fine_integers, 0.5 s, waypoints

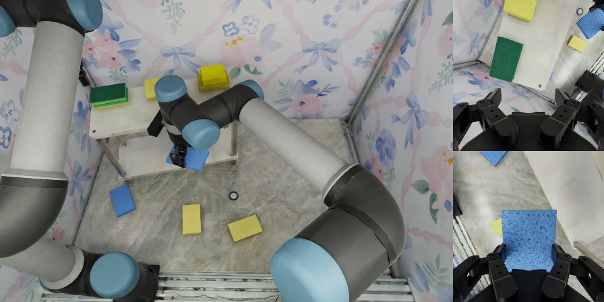R 345 127 297, 0 0 -100, 95 -30 0, 64. L 462 405 527, 0 0 -100, -85 -52 0, 85. Camera -147 -28 1034, 57 3 -82, 3 -100 -2
34483,12713,29662,25307,18544,-34,6408,46173,40546,52728,27358,-15367,-6,8472

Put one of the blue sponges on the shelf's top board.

38198,9953,38384,22911,21436,-17,5263,46180,40547,52718,27368,-15377,-2,8463
